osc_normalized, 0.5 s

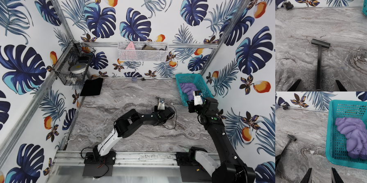R 330 -311 205, 86 12 -50, 15 -99 1, 27. L 380 -121 55, 89 -6 -46, -7 -100 0, 45. Camera -125 63 881, 63 0 -78, 1 -100 1

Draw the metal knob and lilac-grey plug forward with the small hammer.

[0.000, 0.000, 0.000, 0.000, 0.000, 0.000, 0.40, 0.060, -0.001, -0.086, -0.009, -0.007, -0.011, 0.33]
